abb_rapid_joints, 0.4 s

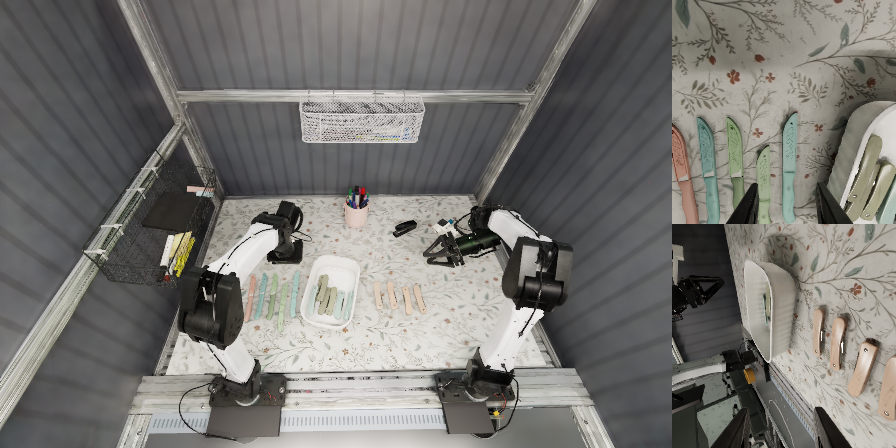R joints -12 113 86 -85 -56 -22, 326 -225 164, -4 86 -51, -4 -51 -86, 39. L joints -17 98 77 -56 -3 -16, 349 213 124, 22 -2 -98, 0 -100 2, 35. Camera -129 68 880, 64 -1 -77, -2 -100 0
T_ROB_R: MoveAbsJ [-11.8,112.7,85.7,-84.9,-56.1,-22.1], vmax, fine, tool0;
T_ROB_R: g_MoveTo 39.1;
T_ROB_L: MoveAbsJ [-16.5,97.8,77.4,-56.5,-2.9,-16.1], vmax, fine, tool0;
T_ROB_L: g_MoveTo 35.4;

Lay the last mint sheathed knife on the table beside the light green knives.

T_ROB_R: g_MoveTo 40.1;
T_ROB_L: MoveAbsJ [-16.5,97.8,77.7,-56.5,-2.9,-16.0], vmax, fine, tool0;
T_ROB_L: g_MoveTo 36.3;
